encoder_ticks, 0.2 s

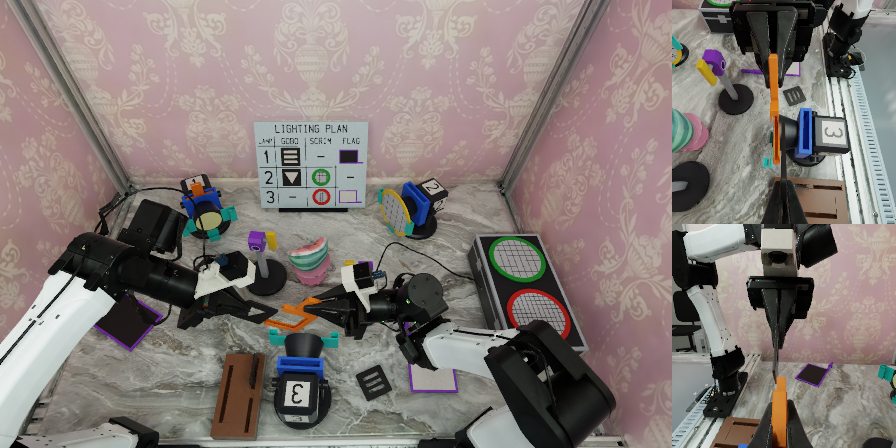R joints 32 84 27 74 -60 15, 200 -6 258, -6 99 12, 100 6 0, 8. L joints -21 71 77 -73 44 57, 187 106 275, 1 -75 -66, -100 -3 2, 2. Camera -127 -39 879, 63 -1 -77, -1 -100 1
2413,3004,2360,2895,1362,2219,8,1812,2852,2919,1222,2546,2699,2

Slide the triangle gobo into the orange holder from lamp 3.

2413,3004,2360,2895,1362,2219,0,1812,2852,2920,1235,2526,2694,0
